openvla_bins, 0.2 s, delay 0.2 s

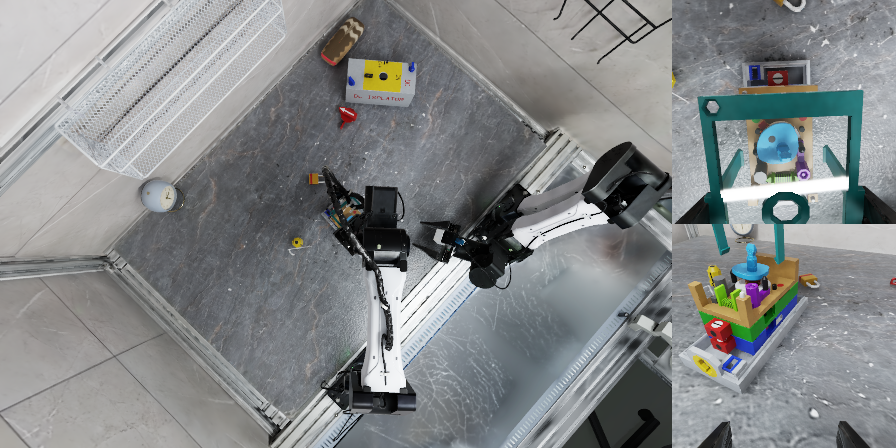R 231 30 855, -89 -30 35, 35 -94 7, 60. L 52 -2 754, -17 -15 97, 75 -66 3, 79. Camera 928, 0 -7 -100

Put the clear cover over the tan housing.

128 128 128 128 128 128 158 128 128 129 128 128 128 99
